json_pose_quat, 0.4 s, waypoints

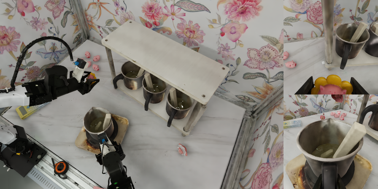R 201 -30 130, 53 80 -30, 83 -55 0, 18. L 391 164 213, 89 -19 -40, -21 -98 0, 57. Camera 51 -301 880, 47 28 -84, 51 -86 0
{"right": {"position": [0.201, -0.030, 0.130], "rotation": [0.281, -0.709, -0.381, -0.523], "gripper": 0.018}, "left": {"position": [0.391, 0.164, 0.213], "rotation": [0.057, 0.833, -0.091, 0.543], "gripper": 0.057}}

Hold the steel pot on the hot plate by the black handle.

{"right": {"rotation": [0.282, -0.708, -0.381, -0.523], "gripper": 0.000}, "left": {"position": [0.399, 0.235, 0.096], "rotation": [0.042, 0.837, -0.060, 0.542], "gripper": 0.016}}
